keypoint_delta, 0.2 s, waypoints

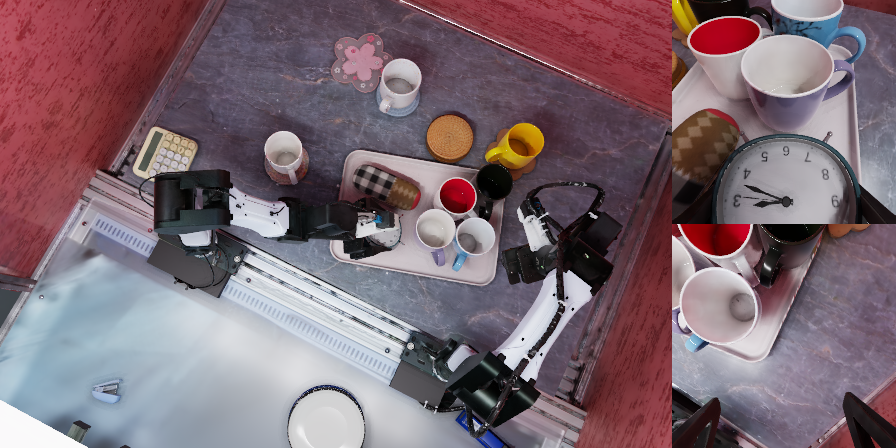R 380 1117 157, -7 97 24, 96 0 28, 94. L 105 1224 225, 83 55 3, 4 0 -100, 80. Camera 1299, 0 98 19, 100 0 0

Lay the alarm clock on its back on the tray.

R500500500495500499504500501 L503508500496505509495505495
